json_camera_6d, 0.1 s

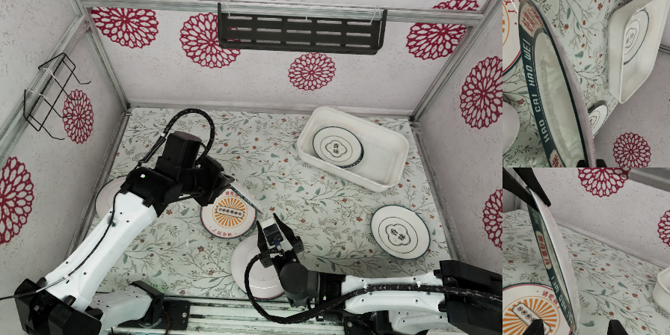R 41 133 741, -35 -74 58, 91 -41 3, 37. L -56 32 761, 61 3 79, 42 -86 -29, 4. Camera 900, 2 -56 -83
{"right": {"position": [0.041, 0.133, 0.741], "rotation": [-0.217, -0.536, -0.816, 0.911, -0.411, 0.028], "gripper": 0.037}, "left": {"position": [-0.056, 0.032, 0.761], "rotation": [-0.674, -0.510, 0.535, 0.419, -0.860, -0.292], "gripper": 0.004}}

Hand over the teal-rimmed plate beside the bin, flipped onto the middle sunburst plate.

{"right": {"position": [0.070, 0.135, 0.753], "rotation": [-0.071, -0.702, -0.708, 0.949, -0.267, 0.170], "gripper": 0.038}, "left": {"position": [-0.089, 0.036, 0.762], "rotation": [-0.625, -0.614, 0.482, 0.370, -0.777, -0.509], "gripper": 0.000}}
